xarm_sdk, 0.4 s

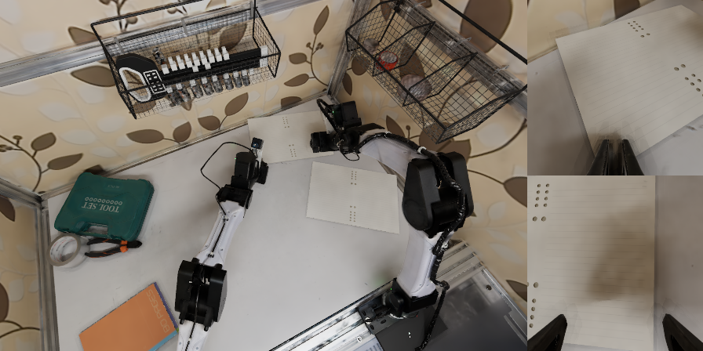R 521 -391 40, 52 -6 -85, -25 -97 -8, 85. L 562 -155 15, 60 -58 -55, -69 -72 1, 12. Camera 170 16 766, 40 -19 -90, -43 -90 1
right.set_servo_cartesian([521.3, -391.3, 39.8, -174.5, -31.0, -17.2])
right.set_gripper_position(770)
left.set_servo_cartesian([562.4, -155.3, 15.4, 178.9, -56.5, -42.7])
left.set_gripper_position(111)

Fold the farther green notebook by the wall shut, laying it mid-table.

right.set_servo_cartesian([515.8, -398.8, 29.4, -175.1, -29.4, -18.1])
right.set_gripper_position(773)
left.set_servo_cartesian([566.9, -153.5, -9.3, 179.0, -57.2, -40.6])
left.set_gripper_position(105)
